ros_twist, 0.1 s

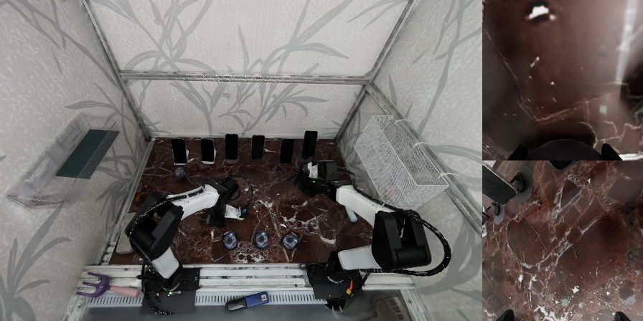R 349 -211 100, 55 44 -71, -22 -75 -63, 73. L 219 131 27, 2 -1 -100, -100 6 -2, 57. Camera -122 76 854, 63 -5 -78, -4 -100 3

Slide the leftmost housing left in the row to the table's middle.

right_twist: {linear: {x: -0.028, y: 0.015, z: -0.010}, angular: {x: 0.35, y: -0.06, z: 0.13}}
right_gripper: {position: 0.072}
left_twist: {linear: {x: 0.084, y: -0.063, z: -0.002}, angular: {x: -0.02, y: -0.01, z: 0.35}}
left_gripper: {position: 0.051}
